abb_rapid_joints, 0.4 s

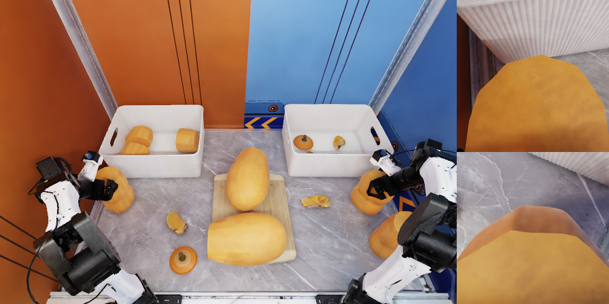R joints -31 102 87 -63 -15 -52, 339 -466 130, 30 12 -95, 37 -93 0, 93. L joints 41 92 71 -41 28 43, 344 495 150, 64 -8 -76, -16 -99 -3, 93. Camera -129 57 873, 65 1 -76, 0 -100 -1
T_ROB_R: MoveAbsJ [-31.5,102.4,86.8,-63.3,-14.6,-51.9], vmax, fine, tool0;
T_ROB_R: g_MoveTo 93.2;
T_ROB_L: MoveAbsJ [41.0,92.4,71.3,-40.8,28.1,42.9], vmax, fine, tool0;
T_ROB_L: g_MoveTo 93.2;

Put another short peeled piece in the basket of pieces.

T_ROB_R: MoveAbsJ [-31.2,102.8,87.2,-63.5,-15.5,-51.2], vmax, fine, tool0;
T_ROB_R: g_MoveTo 93.1;
T_ROB_L: MoveAbsJ [39.0,95.0,69.7,-37.7,27.7,41.0], vmax, fine, tool0;
